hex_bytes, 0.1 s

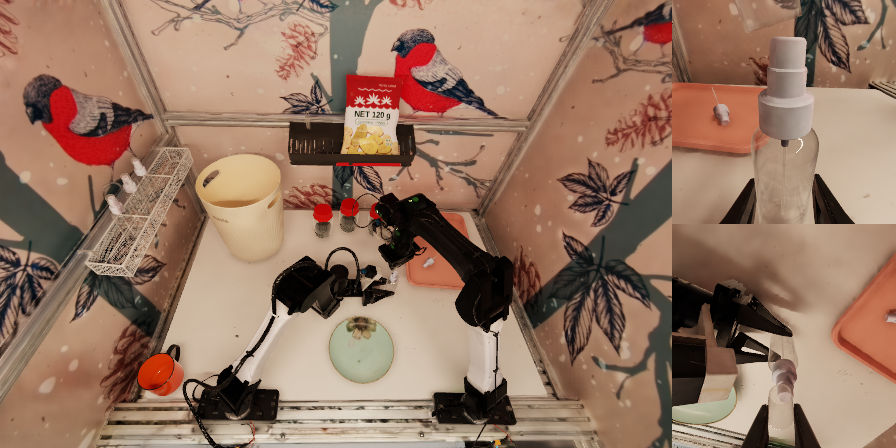R 196 747 493, 2 100 0, 87 -2 49, 16. L 197 870 487, 100 3 5, 5 0 -100, 36. Camera 916, 2 75 66, 100 -3 0

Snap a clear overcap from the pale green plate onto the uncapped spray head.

800800800800800800FE1800800800800800800D9D
